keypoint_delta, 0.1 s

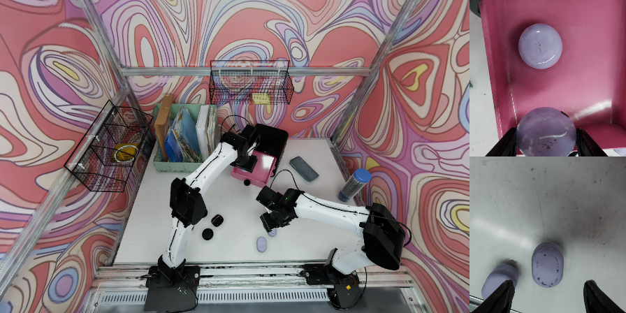R 156 806 310, -6 99 11, 91 1 42, 62. L 45 688 520, 18 94 30, 89 -2 -45, 51. Camera 881, 0 77 64, 100 0 0

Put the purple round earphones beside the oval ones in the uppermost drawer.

R499505495502501491510500494 L500503503479502511507499494
